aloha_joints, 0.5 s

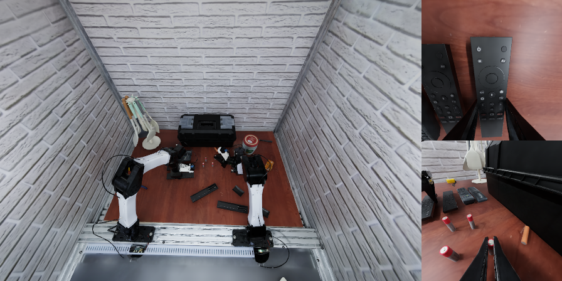R joints 7 133 63 47 -56 -19, 477 -115 34, 42 88 -24, 90 -43 -1, 9. L joints -26 117 80 -51 4 57, 336 122 22, 0 -8 -100, -99 -11 0, 43. Camera -112 -102 932, 63 2 -77, 3 -100 -1
[-0.445, 2.037, 1.405, -0.898, 0.066, 0.987, 0.46, 0.123, 2.322, 1.096, 0.812, -0.983, -0.338, 0.10]

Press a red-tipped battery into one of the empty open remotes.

[-0.445, 2.025, 1.405, -0.902, 0.062, 0.988, 0.59, 0.139, 2.048, 1.120, 0.267, -0.986, -0.630, 0.00]
